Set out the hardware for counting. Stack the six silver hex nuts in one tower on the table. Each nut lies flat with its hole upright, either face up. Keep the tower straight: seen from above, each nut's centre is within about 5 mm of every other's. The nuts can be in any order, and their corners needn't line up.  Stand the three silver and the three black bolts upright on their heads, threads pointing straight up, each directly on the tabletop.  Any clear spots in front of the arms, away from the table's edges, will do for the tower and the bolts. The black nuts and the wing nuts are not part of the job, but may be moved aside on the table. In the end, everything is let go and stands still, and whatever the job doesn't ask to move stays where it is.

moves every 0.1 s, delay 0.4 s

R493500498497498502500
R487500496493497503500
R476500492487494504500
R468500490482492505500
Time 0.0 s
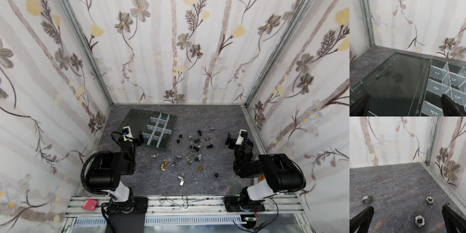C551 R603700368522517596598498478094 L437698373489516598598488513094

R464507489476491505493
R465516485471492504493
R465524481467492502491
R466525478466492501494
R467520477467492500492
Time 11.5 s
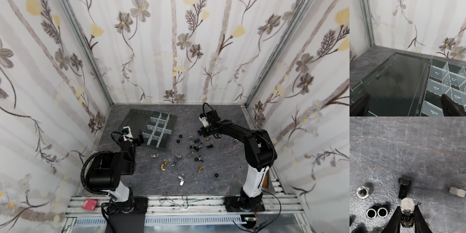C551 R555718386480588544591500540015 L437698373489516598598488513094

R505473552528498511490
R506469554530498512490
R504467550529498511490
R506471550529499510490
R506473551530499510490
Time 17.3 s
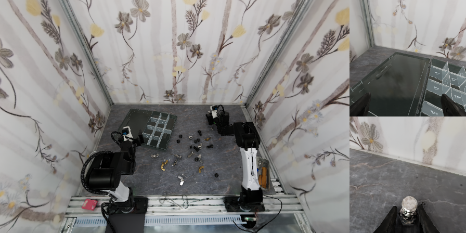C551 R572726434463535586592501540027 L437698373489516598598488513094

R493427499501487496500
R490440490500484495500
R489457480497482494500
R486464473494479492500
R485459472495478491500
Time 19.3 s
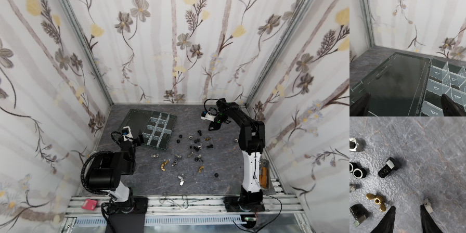C551 R567718391471596504542509590032 L437698373489516598598488513094

R496473473506479482500
R497483472506479481500
R497489474506480482500
R497488486508485487500
R496490493510488490500
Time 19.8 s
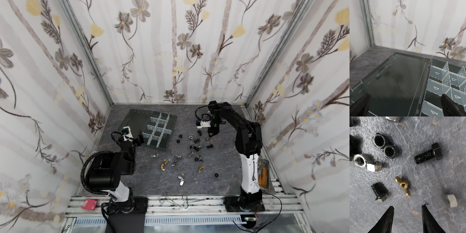C551 R565715378496600493519508598036 L437698373489516598598488513094

R496491499511490493500
R495492499511490494500
R492492502512491496500
R491489506512492499500
R491488508512494500500
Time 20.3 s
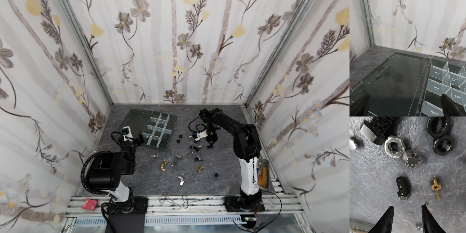C551 R565718365520597490500511599036 L437698373489516598598488513094

R490487510512494501500
R490488508512495501500
R490488507511494501500
R489488507511494501500
R489487509511495502500
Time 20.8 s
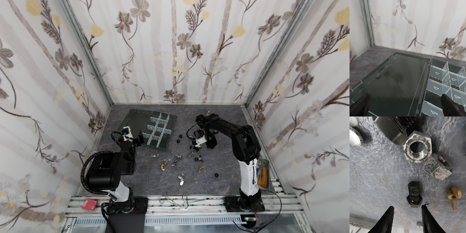C551 R566722361530595492492511599036 L437698373489516598598488513094

R490485510510497503500
R490483512510498504500
R491483512510498505500
R490483512510498505500
R490483512510498505500
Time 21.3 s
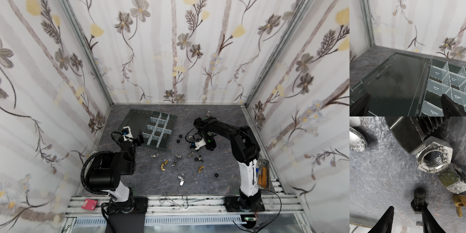C551 R566724359535594495488510599036 L437698373489516598598488513094

R491484510508498504500
R494490507505499503500
R497497504
R499501502
hold
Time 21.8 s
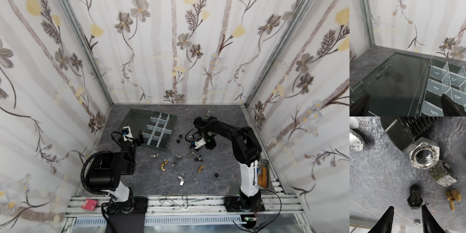C551 R564721360533594500487504599036 L437698373489516598598488513094

hold
hold
hold
R498505501500499500492
R496509502500498500492
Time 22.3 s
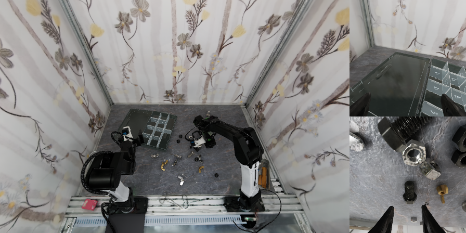C551 R563719362531595504486501599036 L437698373489516598598488513094

R496514502500499500495
R497519501
R499522499
R501524497497499498500
R502522496497499498500
R502520495497499498500
R502520494497500498500
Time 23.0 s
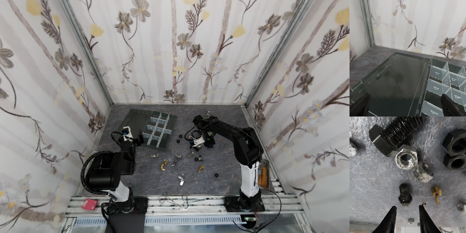C551 R562720364529595507485498599029 L437698373489516598598488513094

R503521493497500498500
R503519493497500498500
R502516493497500498500
R502513495497500498500
R502512495497500498500
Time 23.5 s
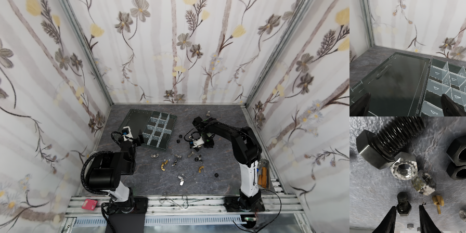C551 R562724364529595507484498599029 L437698373489516598598488513094

R502512494497500498500
R502512494497500498500
R502510494497500498500
R502507496
R501502498
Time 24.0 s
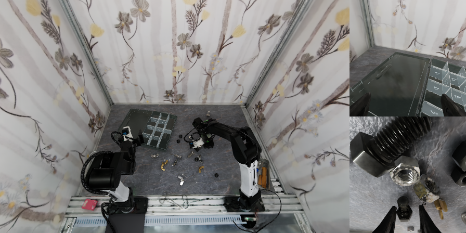C551 R562726364529595507484498599029 L437698373489516598598488513094

hold
hold
hold
R500499500500500500472
R500499500500500500472
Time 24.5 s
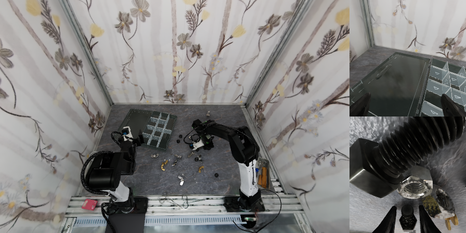C551 R562729362531595504484501599029 L437698373489516598598488513094

R500499500500500500487
R500499500500500500486
R500499500500500500486
R500492500
R500485500
R501474505499503503490
R501462511500505507490
R499454522500510514490
R500451525500514519490
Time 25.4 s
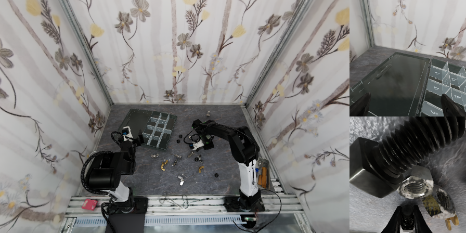C551 R562729362531595504484501599015 L437698373489516598598488513094

R501455526499517522490
R499462523499517524490
R495476521498517525490
R493488521498517526490
R491495524499517526490
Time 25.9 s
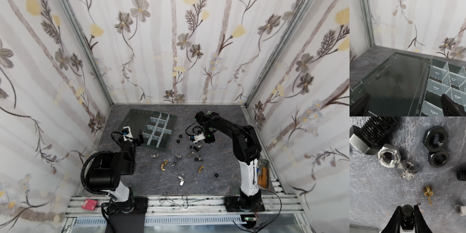C551 R563718369522598503492499600015 L437698373489516598598488513094

R490499527501518527490
R488496533505518527490
R487493538508519528490
R487491541510518528490
R488492542511518528490
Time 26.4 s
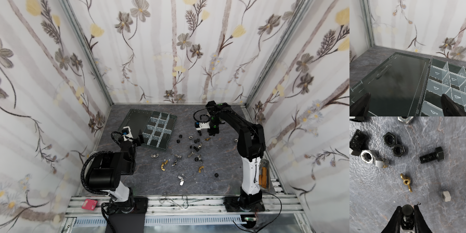C551 R564712378497600500514500599015 L437698373489516598598488513094

R488494541511518528490
R489495540512518528490
R489491542514518527490
R489487545517518527490
R490480549520518527490
